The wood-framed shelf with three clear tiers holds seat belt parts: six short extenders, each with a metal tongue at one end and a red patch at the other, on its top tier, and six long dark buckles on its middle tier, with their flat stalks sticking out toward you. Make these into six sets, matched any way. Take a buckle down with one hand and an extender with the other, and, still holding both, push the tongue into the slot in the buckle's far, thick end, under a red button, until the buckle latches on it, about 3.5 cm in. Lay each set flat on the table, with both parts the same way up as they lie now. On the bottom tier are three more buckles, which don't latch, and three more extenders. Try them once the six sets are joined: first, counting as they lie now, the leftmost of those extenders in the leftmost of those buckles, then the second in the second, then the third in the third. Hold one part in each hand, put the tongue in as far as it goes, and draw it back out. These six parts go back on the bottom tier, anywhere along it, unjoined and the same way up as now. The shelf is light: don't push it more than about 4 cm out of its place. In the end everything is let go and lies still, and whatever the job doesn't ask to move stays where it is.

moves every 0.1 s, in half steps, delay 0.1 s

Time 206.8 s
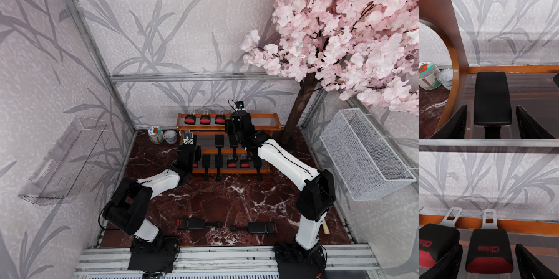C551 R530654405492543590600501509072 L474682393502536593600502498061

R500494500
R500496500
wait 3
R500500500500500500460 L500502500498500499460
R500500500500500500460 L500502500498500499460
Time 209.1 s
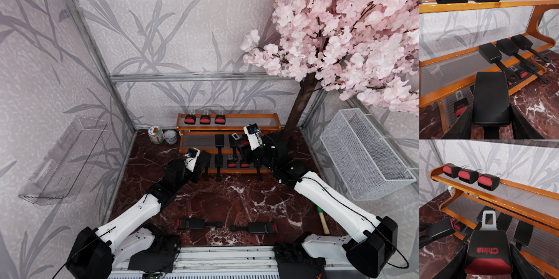C551 R534653366450545574583502555051 L488675359553538576582499443046

R500584364514398508490 L544526391511602495490
R504592362513396507490 L540524390512602494490
R508594363513398509490 L535524390513600492490
R514594362512400511490 L531534389509598491490
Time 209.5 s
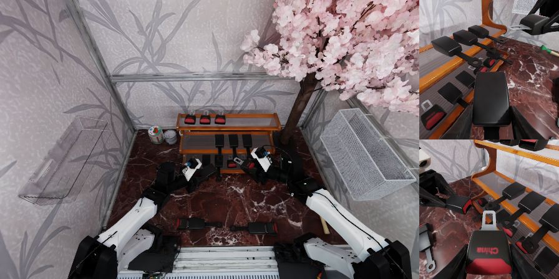C551 R540672350425546547554503584051 L492681347580537546550499414046

R513592369510410510490 L529538392507594493490
R512592378507418510490 L527536398506588492490
R491578410505436506490 L540518430510568493490
R476564438504454505490 L553500461517548493490
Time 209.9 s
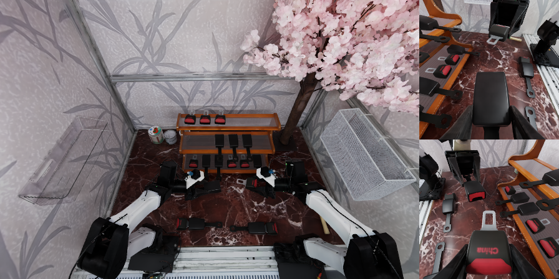C551 R544688338413546518520500598051 L496690334592538510512496401046

R464532454501470506490 L553492471515530493490
R459514461494482508490 L546490477507518493490
R472500467493490507490 L525486489506508495490
R484500474490494507490 L514488498504504495490
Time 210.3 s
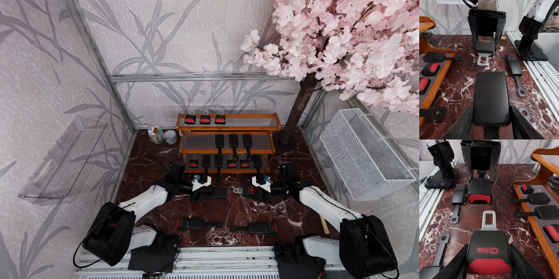C551 R539694334412547507506497600051 L503691330593537495496499400046

R494502478489498505490 L506490499
R496502478489498505490 L506490499
R496504475489496505490 L504490498
R497504473489496505490 L504490498
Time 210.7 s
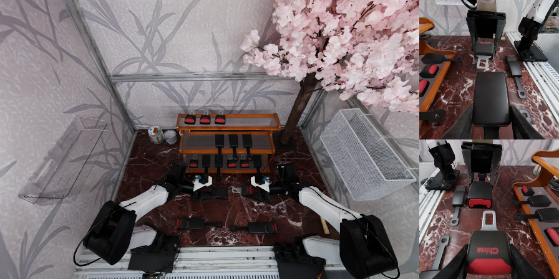C551 R538694334411546507506497600051 L504691330593536495495499400046

R498502476491496506490 L504490498
R497498480492496504490 L502492497
R497494488495496504490 L502492497
R497494490 L501494498
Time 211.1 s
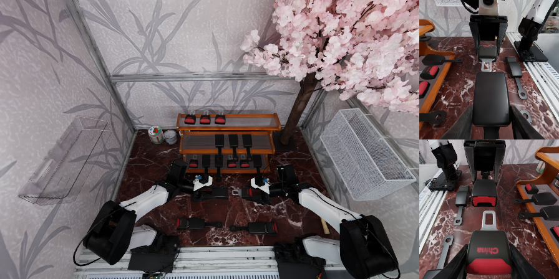C551 R538695332411546505505500600051 L504691330593536495495500400046

R498494496 L501494498
R498496499 L501494498
L500494497
L500496497
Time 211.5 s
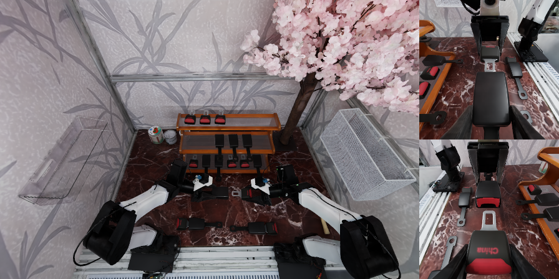C551 R538695331411545503504502600051 L504690330593536495495500400046

R500498503
R500498503
R500498503
R500498503
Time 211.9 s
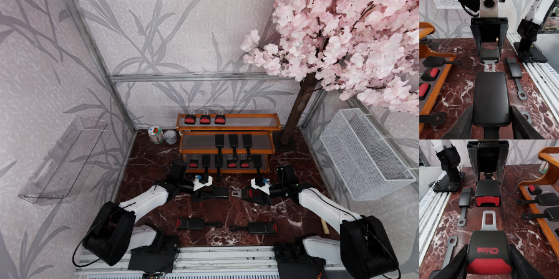C551 R538695330411545503504503600051 L504690330593535495495500400046

R499498504
R499498504
R500498503
R500498503
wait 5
R494500501
R488502499501500498490
R484500501
R484500505
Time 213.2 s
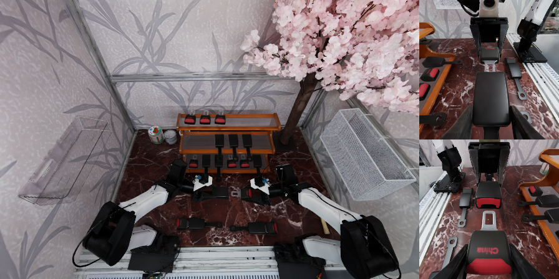C551 R537694330410544502503502600051 L504690329594535495494500400046

R486502509501504496490
R487504511502506494490
R490508510501508491490
R492510511501508491490
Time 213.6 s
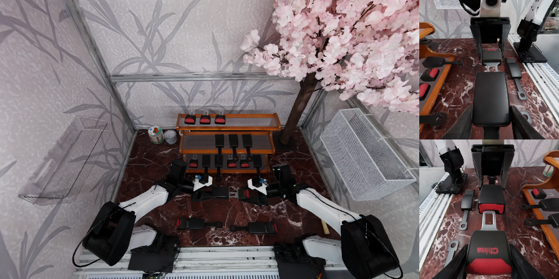C551 R534694329410544500501502600051 L504690329594535495494500400046

R493510513501508491490
R493510513501508491490
R488504513504508495490
R485498514504508498490
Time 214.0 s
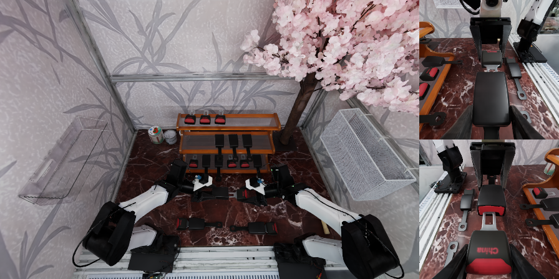C551 R532694329411546500502502600051 L504690329593535495495500400046

R481496516503508502490 L504500501
R481494516504506508490 L506500502
R483500510501504508490 L509500501
R488510503498504506490 L513504499
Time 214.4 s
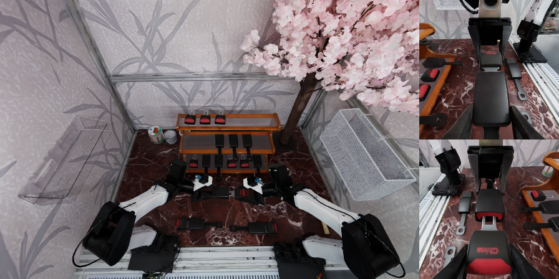C551 R530693330411545502503501600051 L505689330594534495494501400046

R484504501500500507490 L517502497500500500490
R481498499503498507490 L520498497501502498490
R480492500506496509490 L518496496504504498490
R478488499507494510490 L519492491505506496490
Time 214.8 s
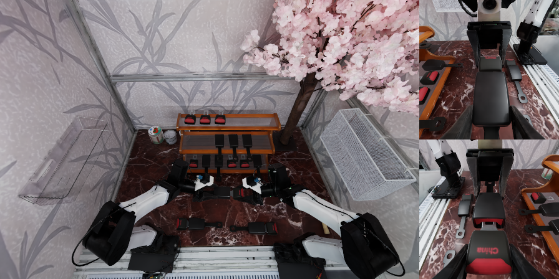C551 R528693330410543502503502600051 L506688329594534495494501400046

R481488499509494509490 L515492493505506496490
R481488499509494509490 L515492493505506496490
R483488500510494510490 L515492493505506496490
R483488500510492510490 L515492493505506496490
R489498502506496505490 L510500497503502500490
R495510504502500501490 L504508501500498503490
R505516504500504497490 L498514503499496504490
R512522504498506496490 L489518505497494508490
R512522504498506496490 L489518505497494508490
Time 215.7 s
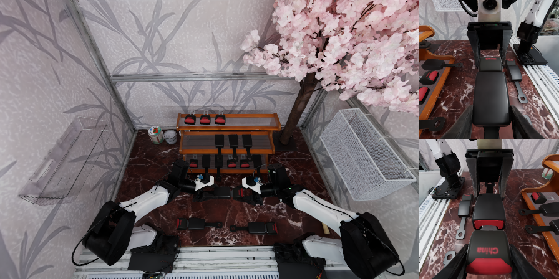C551 R528693330410543502503503600051 L506688329594534495494501400046

R510522503498504496490 L492518504497494508490
R509520501498504496490 L493516503498496506490
R509520501498504496490 L493516503498496506490
R509520501495504496490 L493516503498496506490
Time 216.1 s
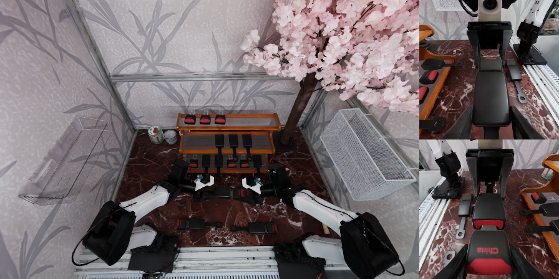C551 R528693330410543502503502600051 L506689329594534495494500400046

R509520501495504496490 L493516503498496506490
R507518500495504496490 L493516503496496505490
R507518500498504496490 L493514503496496505490
R507516500496504495490 L495514504496496505490
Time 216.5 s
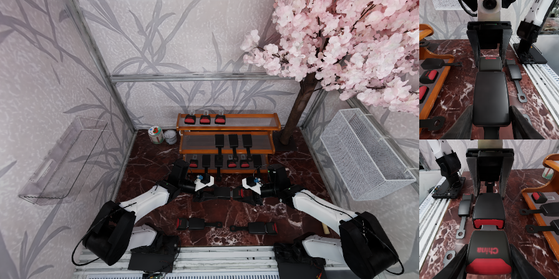C551 R528694330409542502503502600051 L506689329594535495494500400046

R507514500496504495490 L495512504496496505490
R507514500496504495490 L495512504496496505490
R507514500496504495490 L495512504498496503490
R507514500496504495490 L495512504498496503490
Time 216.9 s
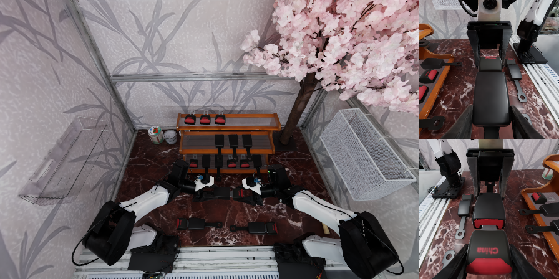C551 R528694330409542502503502600051 L506689329594535495494501400046

R507514500495504494490 L495512504496496505490
R507514500495504494490 L495512504496496505490
R507512500495504494490 L495510504496496505490
R507512500495504494490 L496510502498496503490
R507512500496504495490 L495510504498496503490
R507512500496504495490 L495510504498496503490
R507512500495504494490 L495510504498496503490
R507512500495504494522 L495510504498496503490
R507512500496504495522 L495510504498496503490
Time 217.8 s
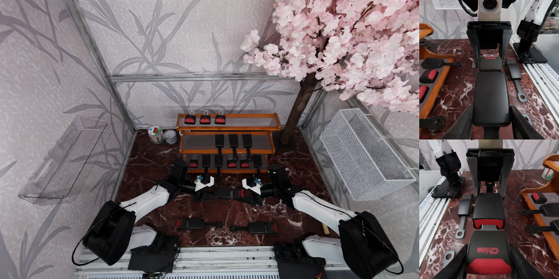C551 R528694330409542502503501600051 L506689329593535495494501400046

R507512500496504495519 L496510502498496503490
R497504498 L504496498
R494496498 L510484497505506494490
R493494500 L510482497505506494490
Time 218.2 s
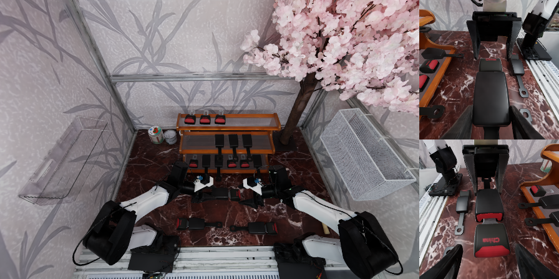C551 R530696331411545504506504600071 L504693330592540498499497400046

R504480498497502500500 L521490512511500491490
R514468498491504499500 L530496527519494487490
R523444534499528502491 L577500526518484481490
R527422572509548504491 L616500524516474477490
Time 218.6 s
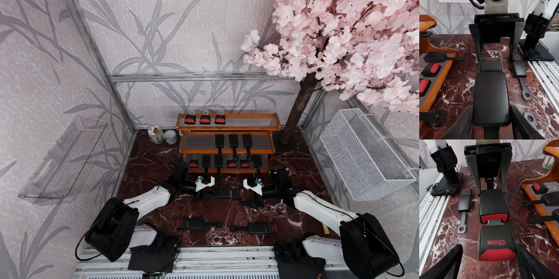C551 R531696330412547504508507599069 L507694331593537499499500400046

R529420603514572508495 L648502511514474478490
R531424624515590511500 L658500510512470477490
R536434627512598511500 L652504509511472478490
R544444620509600511500 L648500511511476478490
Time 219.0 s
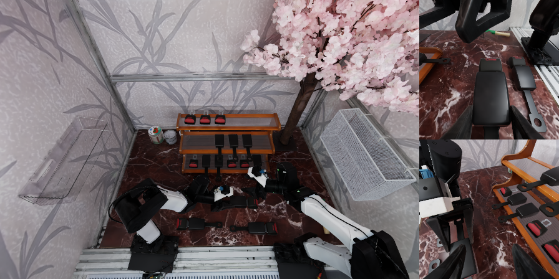C551 R536687343418545534539502592063 L528706324592539499500499400046

R546446614509600511500 L615494512512482477490
R551444611511600513500 L580498506511490478490
R552440609513600512500 L543502502510494480490
R551434611516602512500 L526504499507498483490
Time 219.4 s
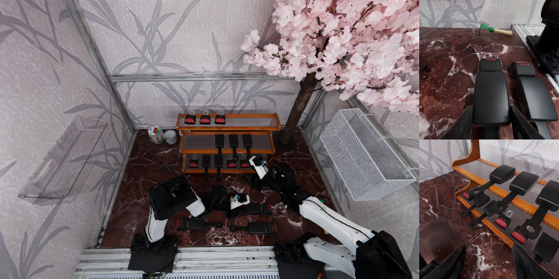C551 R542684356441546566575501567063 L543715320592538501502499400046

R547424608519600511500 L518498498509500484490
R547420606522598511500 L517494497509502484490
R546434600524590515500 L512498497505502489490
R542456595524580515500 L510504497502502494490
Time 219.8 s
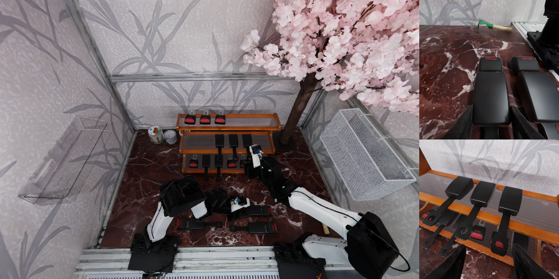C551 R546680369474544586595497530063 L544719319593536501501500400046

R528482570516554512500 L510500497
R514492549513532509500 L508498499
R503476530513516512500 L507498497
R499464522515510513500 L507498497
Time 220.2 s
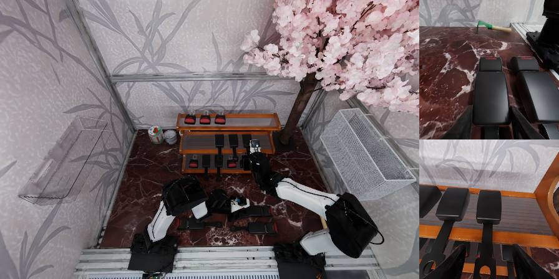C551 R550684378496544590600495507063 L544720319594535500500500400046

R496456519515508513500 L507498497
R497456518516508512500 L507498497
R497458518515508511500 L506498499
R497462518515506511500 L504498501
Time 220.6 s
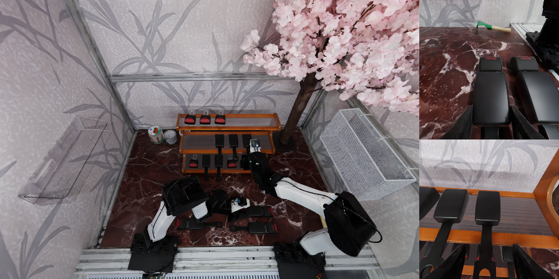C551 R550683378497543590600496505063 L545720318594535500500500400046

R497468515513504509500 L503498502
R497480508508502506500
R499492504
hold
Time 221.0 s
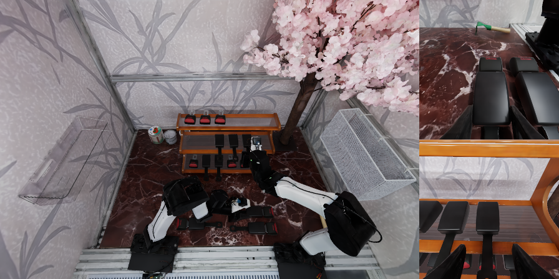C551 R549679380497538593600500503063 L545720318594534500500500400046

hold
hold
hold
L500498503503498500514
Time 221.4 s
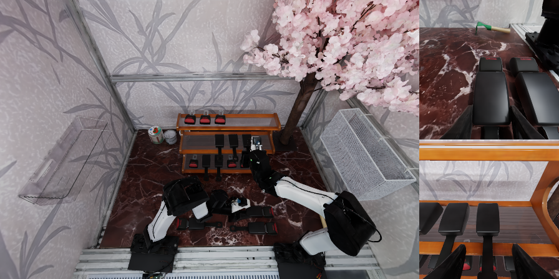C551 R549679380498537593600500503063 L545720318594534500500500400046

L500498503503498500512
L500498503503498500511
L496506502
L494510501
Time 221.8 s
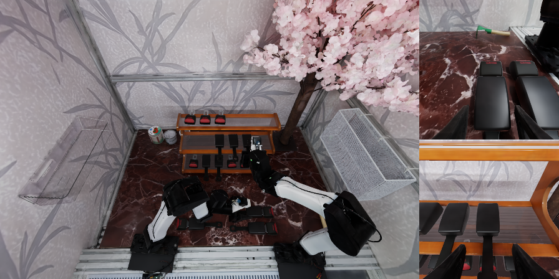C551 R549679380498537593600500503063 L546718318595532500500502400057

L496510499
L483504500495496511500
L473498500490494517500
L451466526489476522511
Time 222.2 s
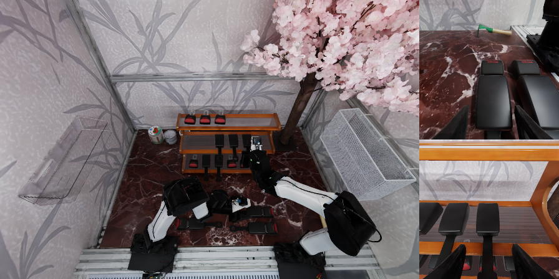C551 R549679380498537593600500503063 L545719319594534501501501400057

L437436556492460521511
L422414591493436520506
L409418619494420523500
L400428625490412525500
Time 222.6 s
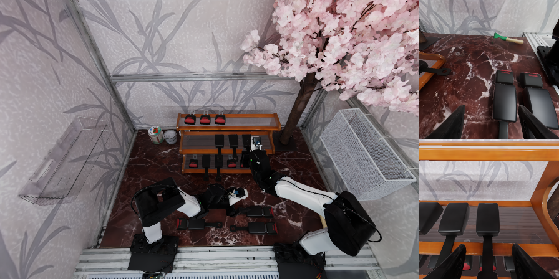C551 R549679380498537593600500503063 L539702327591536519519502402068

L395430624488412526500
L400418625489412522500
L398408624490412520500
L394408619489412519500
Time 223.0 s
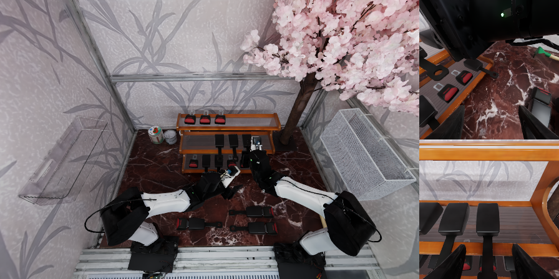C551 R549679380498537593600500503063 L528684346574540554557503418068

L392410615489410519500
L389410610490410517500
L388408607488410516500
L396416610488412516500
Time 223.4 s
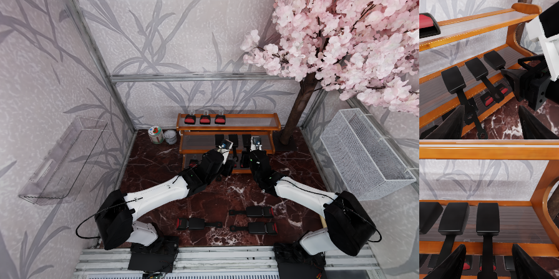C551 R549679380497537593600500503063 L518662366546541579586504449068

L404424608487414515500
L436448602489426512500
L465464596490438510500
L492486573494460505500
